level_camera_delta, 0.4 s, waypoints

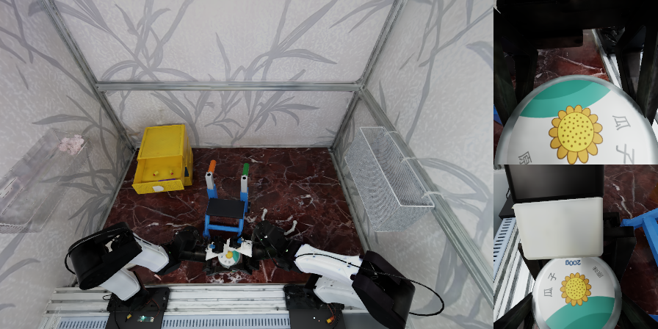R -39 810 240, -84 55 2, 5 4 100, 80. L -59 845 242, 92 39 -2, -3 2 -100, 79. Camera 903, 1 77 64, 100 -1 0

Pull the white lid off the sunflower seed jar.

R482473507500496516494 L486530494491497513494
